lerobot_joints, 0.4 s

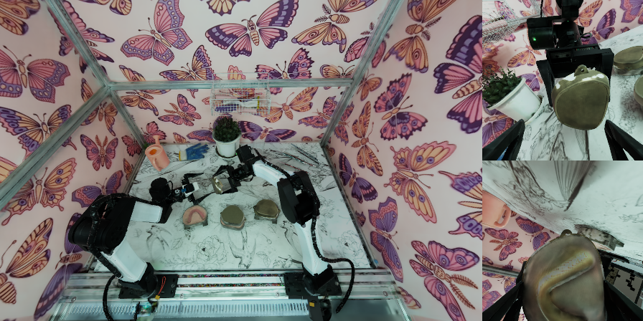R joints 29 128 99 -33 -58 94, 375 57 113, -19 87 -46, -82 -40 -41, 89. L joints -7 104 32 62 55 40, 365 120 130, 47 -88 -9, -79 -36 -50, 95. Camera -49 -48 798, 64 0 -77, -1 -100 -1
{"right_j1.pos": 28.5, "right_j2.pos": 128.5, "right_j3.pos": 98.9, "right_j4.pos": -32.8, "right_j5.pos": -58.2, "right_j6.pos": 94.0, "right_grip.pos": 93, "left_j1.pos": -6.8, "left_j2.pos": 104.0, "left_j3.pos": 31.6, "left_j4.pos": 61.6, "left_j5.pos": 55.0, "left_j6.pos": 39.5, "left_grip.pos": 99}

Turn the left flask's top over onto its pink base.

{"right_j1.pos": 28.3, "right_j2.pos": 125.1, "right_j3.pos": 98.5, "right_j4.pos": -30.4, "right_j5.pos": -62.8, "right_j6.pos": 96.2, "right_grip.pos": 63, "left_j1.pos": -7.6, "left_j2.pos": 104.4, "left_j3.pos": 31.3, "left_j4.pos": 61.7, "left_j5.pos": 54.1, "left_j6.pos": 39.5, "left_grip.pos": 100}
